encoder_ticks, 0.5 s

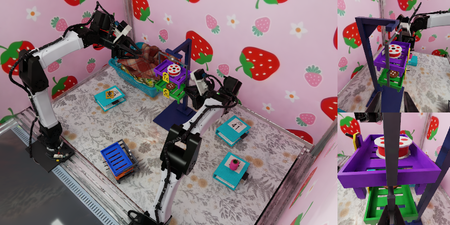R joints 7 119 109 -43 -75 -52, 448 -89 280, 4 98 -20, 100 -4 0, 7. L joints -2 97 97 -34 67 31, 404 140 368, 30 -93 -21, -95 -31 1, 30. Camera -173 -534 1025, 49 43 -76, 65 -76 -1
2130,3399,3294,1555,1194,1456,7,2020,3150,3150,1659,2810,2403,30

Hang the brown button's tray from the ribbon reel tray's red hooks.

2122,3406,3309,1520,1187,1428,30,2020,3150,3150,1659,2810,2403,30
